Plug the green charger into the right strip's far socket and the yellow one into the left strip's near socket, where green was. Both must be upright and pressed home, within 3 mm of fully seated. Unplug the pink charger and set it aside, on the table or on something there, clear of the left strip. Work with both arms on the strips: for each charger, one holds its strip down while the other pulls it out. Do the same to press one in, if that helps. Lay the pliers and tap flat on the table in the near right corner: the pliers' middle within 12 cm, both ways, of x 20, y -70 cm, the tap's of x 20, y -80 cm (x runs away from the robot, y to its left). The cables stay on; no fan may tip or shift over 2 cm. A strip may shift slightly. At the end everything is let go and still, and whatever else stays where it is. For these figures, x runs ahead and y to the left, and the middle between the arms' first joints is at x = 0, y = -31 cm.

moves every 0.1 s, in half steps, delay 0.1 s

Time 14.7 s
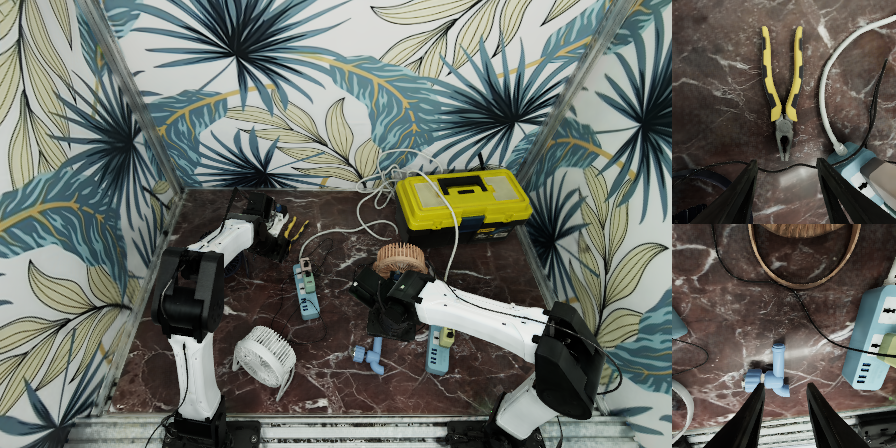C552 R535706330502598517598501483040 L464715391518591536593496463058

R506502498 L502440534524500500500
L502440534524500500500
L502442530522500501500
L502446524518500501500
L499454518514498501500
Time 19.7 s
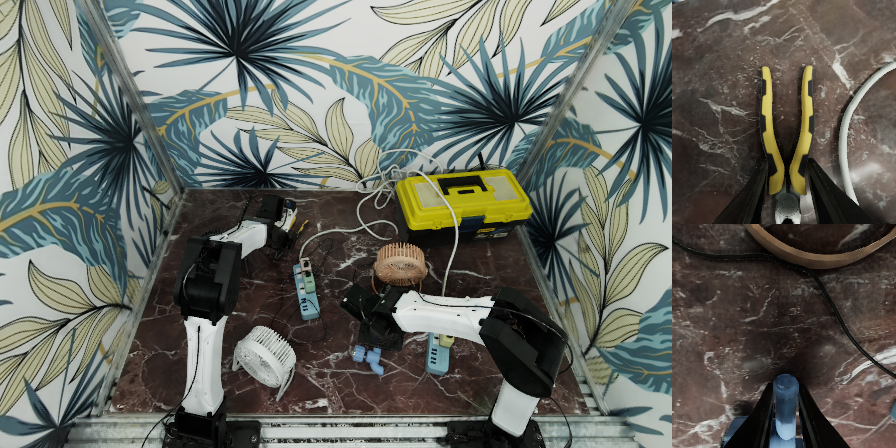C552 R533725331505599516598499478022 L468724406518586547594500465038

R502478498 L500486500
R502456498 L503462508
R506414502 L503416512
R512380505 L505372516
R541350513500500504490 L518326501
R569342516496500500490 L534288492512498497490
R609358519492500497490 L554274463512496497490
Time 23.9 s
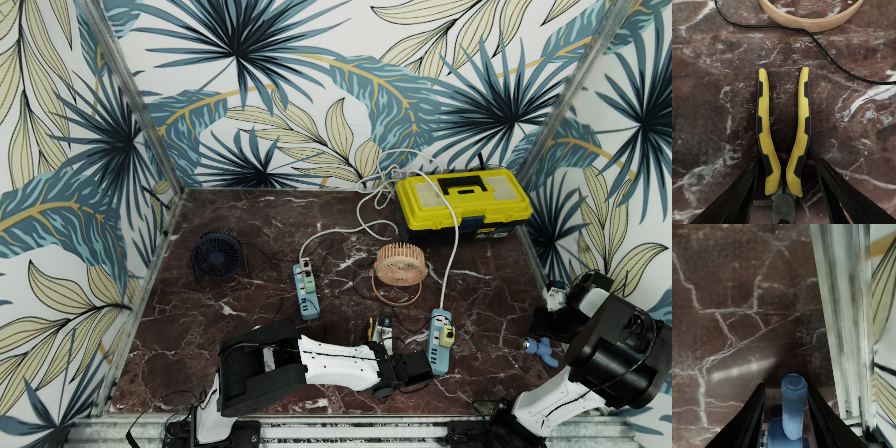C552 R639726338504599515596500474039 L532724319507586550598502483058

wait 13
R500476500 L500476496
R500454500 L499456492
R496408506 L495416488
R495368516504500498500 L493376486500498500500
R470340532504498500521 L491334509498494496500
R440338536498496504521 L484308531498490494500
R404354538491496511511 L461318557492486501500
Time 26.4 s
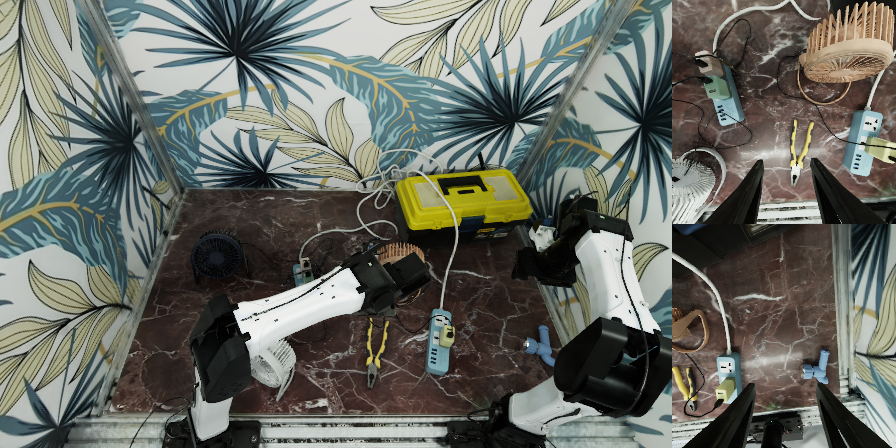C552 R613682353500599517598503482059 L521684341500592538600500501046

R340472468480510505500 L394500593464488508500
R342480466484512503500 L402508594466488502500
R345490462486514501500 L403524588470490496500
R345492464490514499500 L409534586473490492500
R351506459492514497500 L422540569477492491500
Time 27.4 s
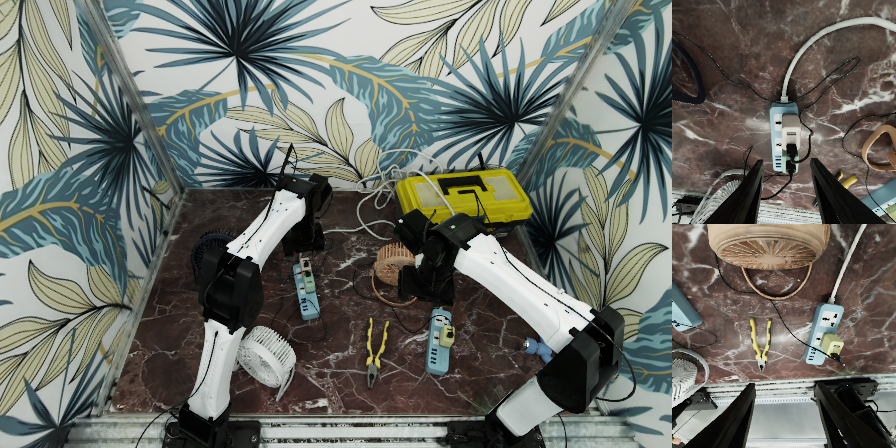C552 R547685335497600500599503488059 L484698375497600502596503526046

R420596435502514496500 L511480509508504497500
R430588446504512498500 L509480509508504499500
R448568467506512502500 L507480510508502499500
R457552479508510501500 L507480510508502499500
R472528496508508501500 L504482508506502500500
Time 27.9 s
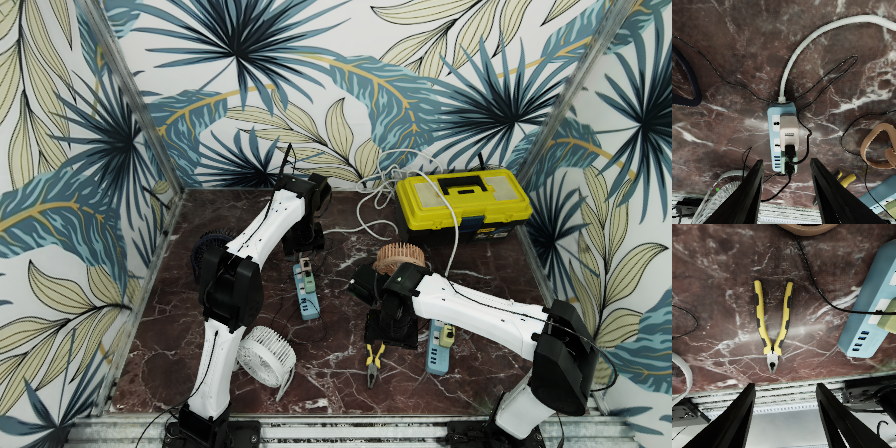C552 R534703320501600496599498486059 L485698376498600502597501525046

R482512503506506502500 L502488504
R492504506506504500500 L500492502
R498504506
R502504504
R502504502
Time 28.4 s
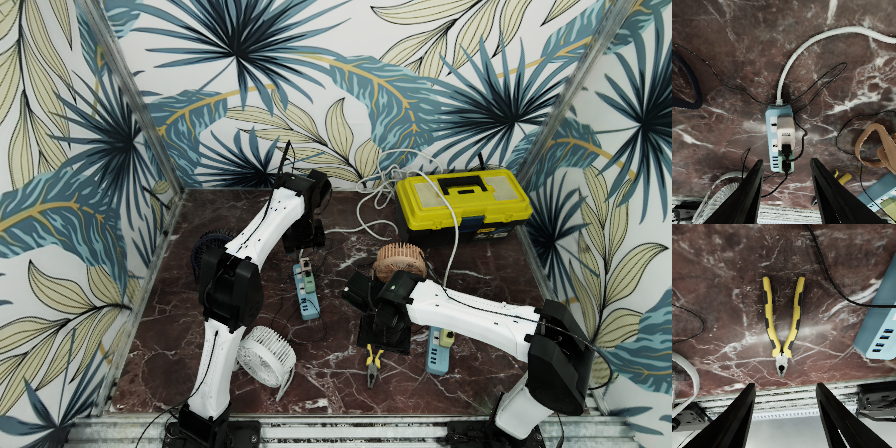C552 R530705319499600498598501483059 L485696377499600504597500525046

R504504500
hold
hold
hold
hold
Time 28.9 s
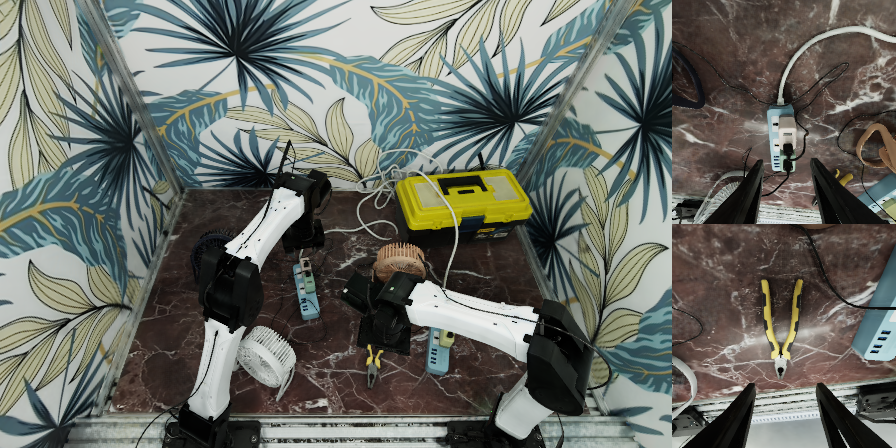C552 R531706319500600500598500483059 L485696377498600504597501525046

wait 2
R496518496 L500520498
R494538494498502500500 L500538498
R488564493 L500558496
R482576495500506502500 L502562498504498500500
R478572499502506506500 L504552504508498497500
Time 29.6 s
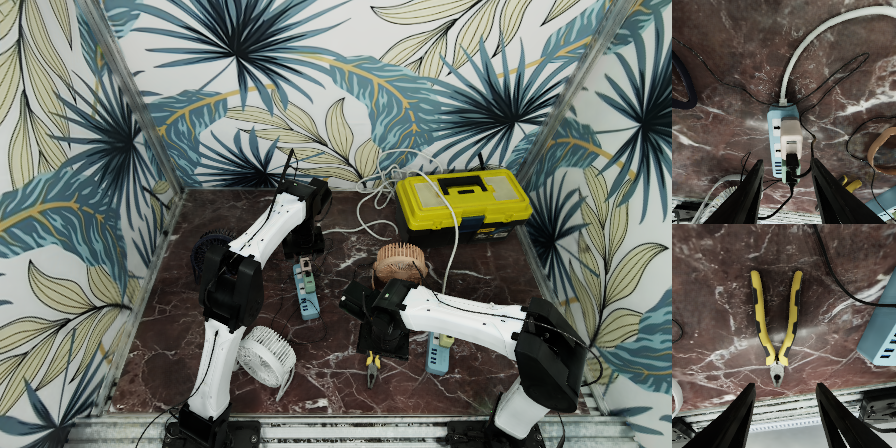C552 R531713318503600498598497482059 L484704375497600500597503524046

R478562505504504508500 L504542508510496495500
R479548509505504510500 L503528512512496495500
R481542509505502510500 L501522514512496495500
R483526509503502508500 L501508512510496495500
R486512507502502506500 L499496510510496497500
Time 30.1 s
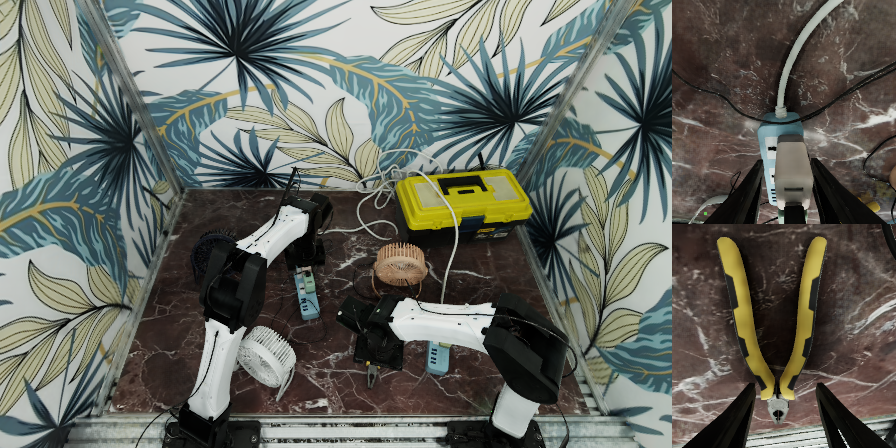C552 R531725317503600498598497481059 L485714374497600501597503524046

R486500507502500506500 L499490508508496497500
R488498505 L496490504506496498500
R490498505 L496490500504496498500
R490498505 L496490500
R490498505 L496488500
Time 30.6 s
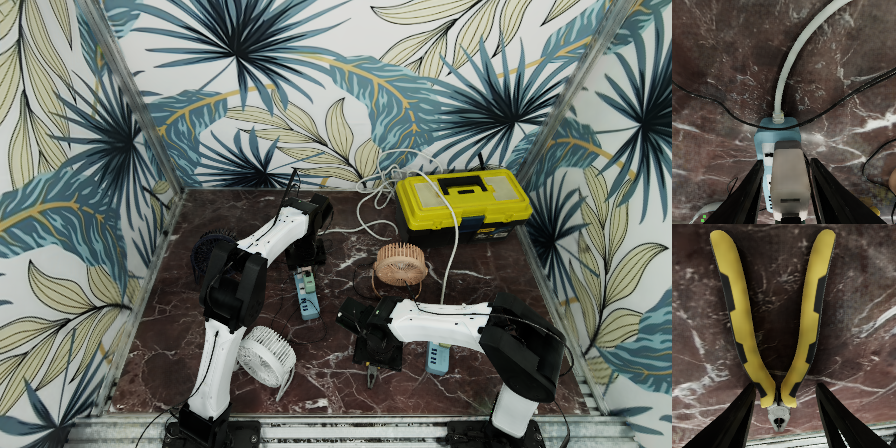C552 R530726317503600499598497481059 L485715375497600502597502524046

R490498505 L498486502
R490498505 L500488502
R490498505 L500494500
R490498505
R490498505
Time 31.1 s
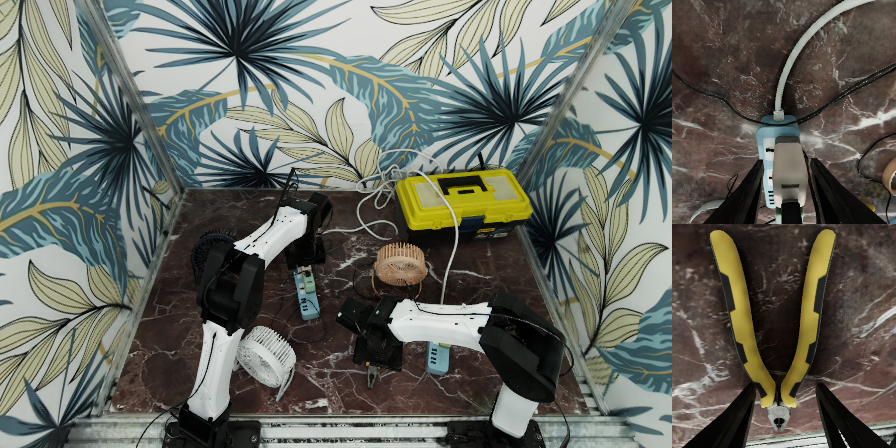C552 R530726317503600499598497481059 L485713376498600504597501525046

R490498505
R490498505
R490498505
R492498504500500504460 L500502500500500500460
R494498502500500502460 L500502500500500500460
R504498498498500498460 L500502498498500500473
R504498496498500498465 L500502498500500500474
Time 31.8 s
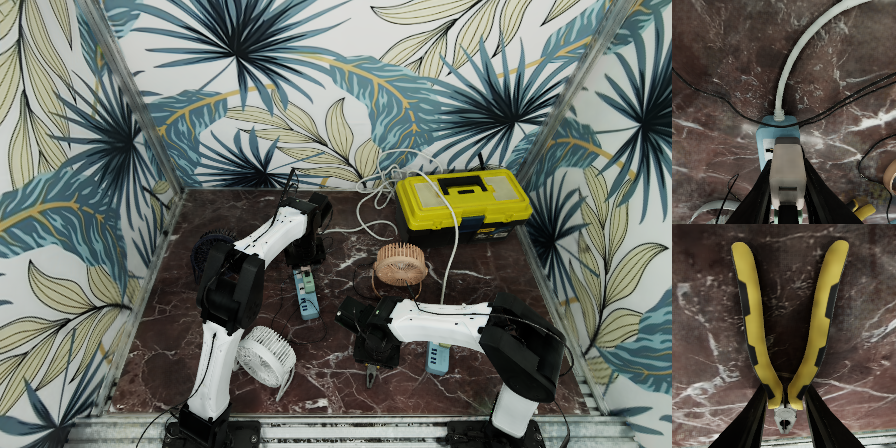C552 R528726318500600501598500480036 L485713376498600505597501525026

R504498496498500498465 L500502498500500500474
R504498496498500498465
R504474496
R504450496
R508406501
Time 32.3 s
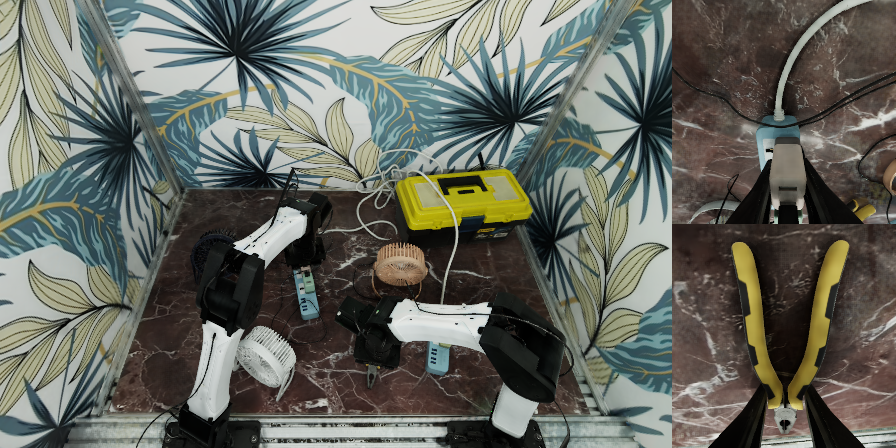C552 R529726318501600499598499480036 L485713376498600505597501525026

R510366507
R533332514
R559318518
R600330522
R626344520497496492490
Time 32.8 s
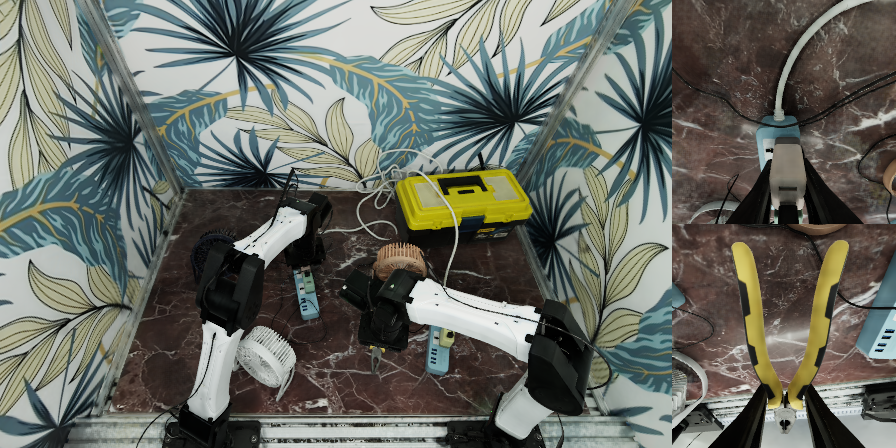C552 R530701322497600501598503479036 L485713376498600505597501525026

R651374515495492490490
R667392508495488490490
R681426503496484492490
R684450498498482494490
R680490493500480496490
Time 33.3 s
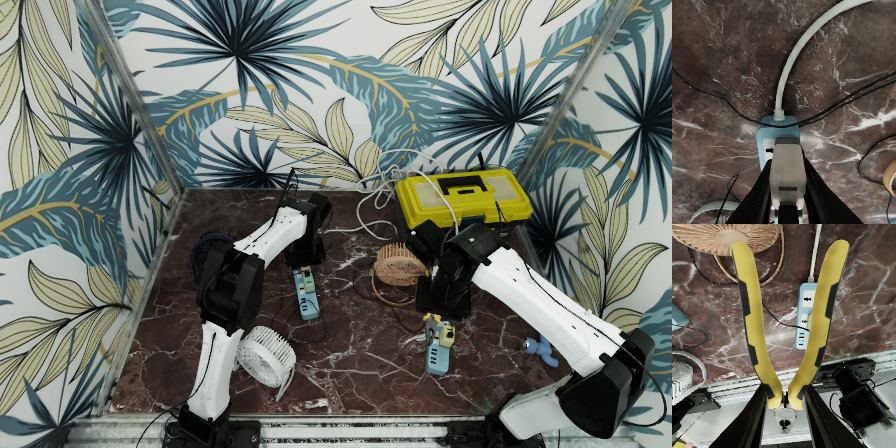C552 R559680328499600500597500475035 L485713376498600505597501525026

R672526487500476496490
R649572483498474496490
R626600492502472498490
R598626500508472499490
R583638509514474499490
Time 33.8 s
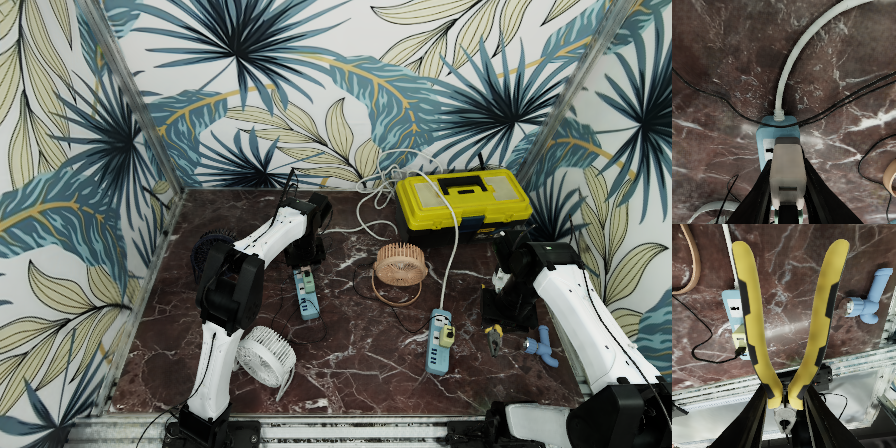C552 R592691324500600492597498476035 L485713376498600505597501525026

R567634518518476499490
R562626526522480497490
R542604535522484495490
R528592536520486495490
R518566537518490495490
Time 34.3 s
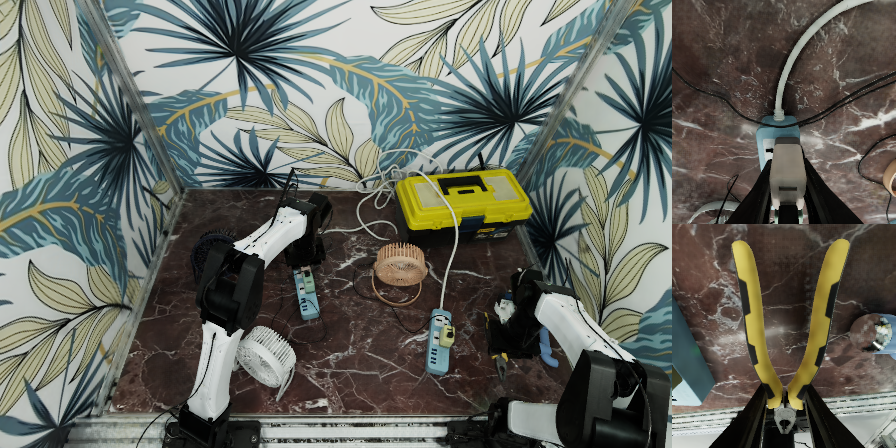C552 R603718320499600491599499483035 L485713376498600505597501525026

R514550533518494495490
R512528527514496495490
R509514519512498497490
R507506512508498497525
R506504504504498498525
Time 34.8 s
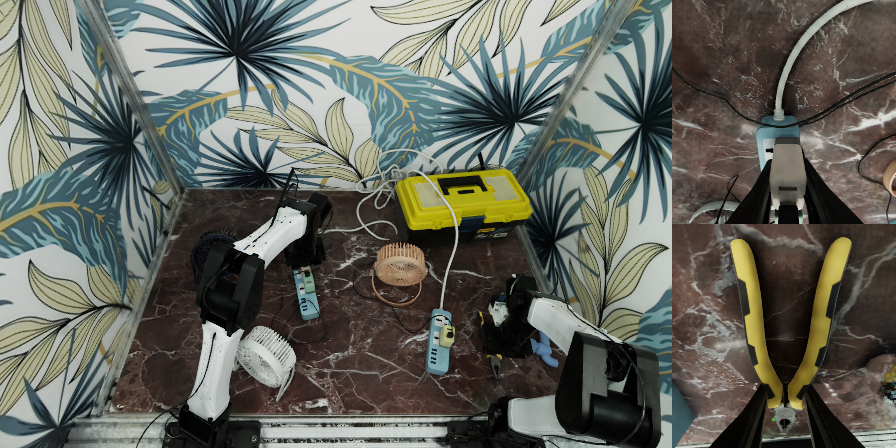C552 R604726324501600497599499486036 L485713376498600505597501525026

R504502502504498498523
R504502500
R504504498
R504502498
hold
